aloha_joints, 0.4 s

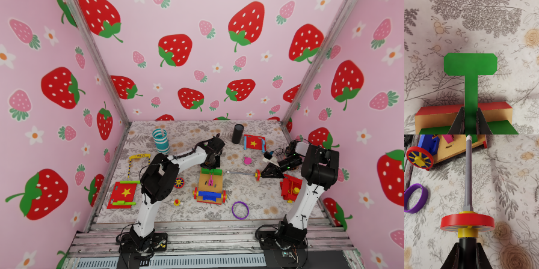R joints -20 122 80 -82 -43 -106, 291 -289 59, -14 80 -59, 91 -14 -40, 19. L joints -44 120 92 -40 -5 -36, 361 -12 54, 32 -18 -93, -12 -98 15, 12. Camera -132 66 863, 67 -2 -74, -2 -100 1
[-0.760, 2.100, 1.603, -0.702, -0.080, -0.637, 0.13, -0.349, 2.134, 1.389, -1.439, -0.755, -1.842, 0.20]

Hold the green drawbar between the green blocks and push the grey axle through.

[-0.760, 2.100, 1.603, -0.702, -0.080, -0.637, 0.00, -0.338, 2.162, 1.386, -1.426, -0.770, -1.839, 0.00]
